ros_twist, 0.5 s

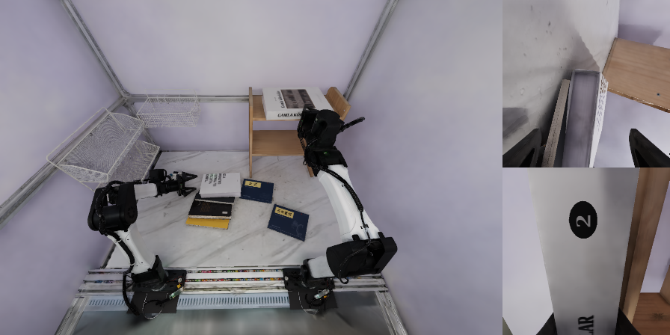R 484 -278 467, 100 -3 2, 2 0 -100, 36. L 438 245 62, 46 -80 -39, 34 -24 91, 79. Camera -56 -61 795, 63 -1 -77, -1 -100 1

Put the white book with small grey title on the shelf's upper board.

right_twist: {linear: {x: 0.003, y: -0.011, z: -0.005}, angular: {x: 0.00, y: 0.00, z: -0.07}}
right_gripper: {position: 0.000}
left_twist: {linear: {x: 0.001, y: 0.001, z: 0.000}, angular: {x: 0.01, y: -0.01, z: 0.00}}
left_gripper: {position: 0.080}
